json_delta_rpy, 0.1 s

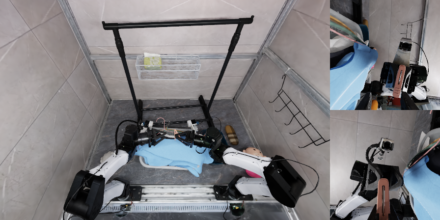R 234 4 240, 26 96 -7, 13 -10 -99, 11. L 249 82 223, 26 -96 -13, 4 -12 99, 33. Camera -129 70 890, 65 0 -76, 0 -100 -1

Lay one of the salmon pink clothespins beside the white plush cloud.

{"right": {"position": {"x": 1.1, "y": 0.7, "z": -0.2}, "rotation": {"roll": 0.3, "pitch": 0.2, "yaw": -0.1}, "grip": 0.00}, "left": {"position": {"x": -0.6, "y": -2.7, "z": 0.4}, "rotation": {"roll": -0.6, "pitch": 0.1, "yaw": -0.2}, "grip": 0.38}}
